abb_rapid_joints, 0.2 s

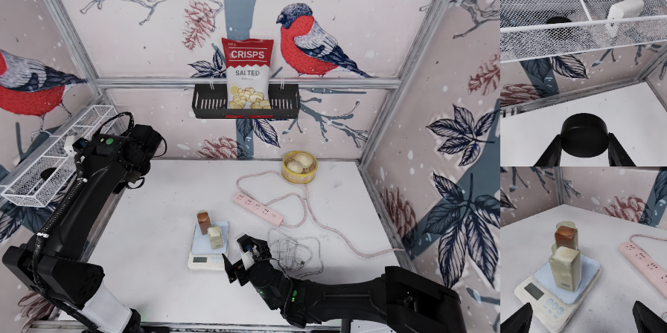R joints 70 79 25 35 34 9, 212 9 142, 78 56 -28, 59 -81 1, 93. L joints -11 95 110 -90 -54 -79, 331 378 330, 29 77 -56, 95 -30 8, 41. Camera -88 -37 802, 70 2 -71, 2 -100 -1
T_ROB_R: MoveAbsJ [69.9,79.1,25.5,34.5,33.6,9.1], vmax, fine, tool0;
T_ROB_R: g_MoveTo 92.9;
T_ROB_L: MoveAbsJ [-10.8,95.3,110.0,-90.0,-53.9,-78.9], vmax, fine, tool0;
T_ROB_L: g_MoveTo 41.3;

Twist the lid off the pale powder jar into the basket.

T_ROB_R: g_MoveTo 94.0;
T_ROB_L: MoveAbsJ [-8.3,92.3,110.9,-89.9,-63.5,-75.4], vmax, fine, tool0;
T_ROB_L: g_MoveTo 0.0;
